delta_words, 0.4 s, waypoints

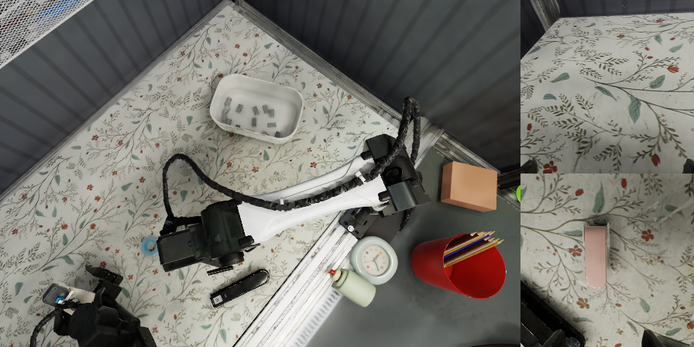R -84 643 27, -15 99 0, 27 4 96, 45. L -421 697 -78, -84 39 37, 45 16 88, 96. Camera 760, 0 96 27, 100 0 0

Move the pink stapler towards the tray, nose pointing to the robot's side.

R left 8 up 1 near 13 tipaway 2 cw 1 tipleft 1 open 1 L right 0
